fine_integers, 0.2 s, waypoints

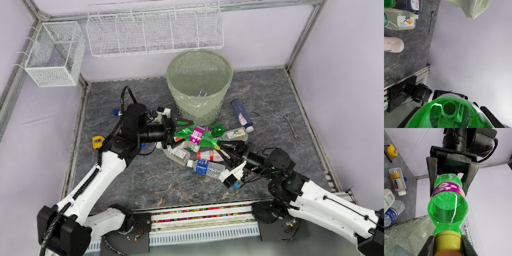R 176 -70 283, 53 85 6, 11 -15 98, 29. L 243 29 290, 16 -94 -29, 26 -24 93, 57. Camera -110 32 940, 48 -2 -87, -9 -100 -2
17631,-7002,28301,7050,18461,20699,2921,24319,2861,29046,18307,3616,-359,5700

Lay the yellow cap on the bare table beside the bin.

17250,-7478,28454,1392,17628,16912,0,24050,2673,28838,18423,3492,-548,1636
